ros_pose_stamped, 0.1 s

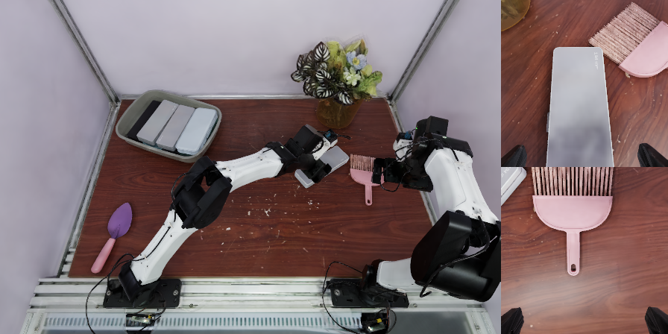R 278 -392 143, 25 -5 -97, -19 -98 0, 94. L 387 -209 73, 38 -61 -70, -84 -55 2, 87. Camera -111 10 846, 53 0 -85, 0 -100 0
right_pose: {position: {x: 0.2780, y: -0.3924, z: 0.1426}, orientation: {x: 0.987, y: -0.095, z: 0.126, w: 0.012}}
right_gripper: {position: 0.0945}
left_pose: {position: {x: 0.3872, y: -0.2087, z: 0.0729}, orientation: {x: 0.813, y: -0.435, z: 0.336, w: 0.194}}
left_gripper: {position: 0.0868}

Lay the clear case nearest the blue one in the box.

right_pose: {position: {x: 0.2782, y: -0.3923, z: 0.1426}, orientation: {x: 0.987, y: -0.096, z: 0.125, w: 0.013}}
right_gripper: {position: 0.0946}
left_pose: {position: {x: 0.3932, y: -0.2109, z: 0.0695}, orientation: {x: 0.812, y: -0.431, z: 0.348, w: 0.185}}
left_gripper: {position: 0.0879}
